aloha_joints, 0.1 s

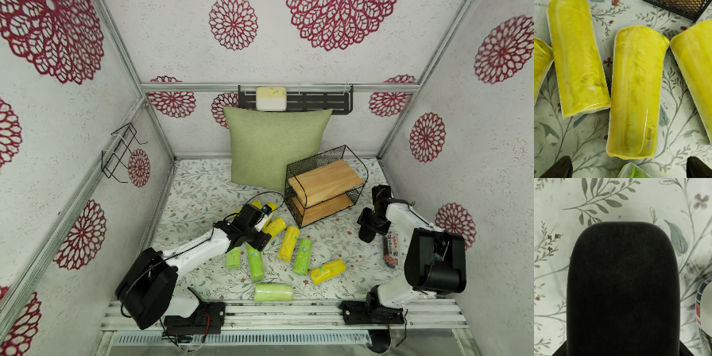R joints -9 92 55 -42 7 24, 306 -374 56, 21 -16 -96, -56 -83 2, 63. L joints -39 81 46 -23 2 2, 262 85 89, 39 -36 -85, -67 -74 1, 81. Camera -115 61 898, 63 -1 -78, -1 -100 0
[-0.676, 1.413, 0.795, -0.394, 0.037, 0.035, 0.86, -0.150, 1.605, 0.954, -0.728, 0.127, 0.425, 0.67]

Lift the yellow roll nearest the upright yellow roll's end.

[-0.681, 1.442, 0.789, -0.372, 0.047, 0.051, 0.86, -0.122, 1.507, 1.054, -0.878, 0.117, 0.379, 0.23]
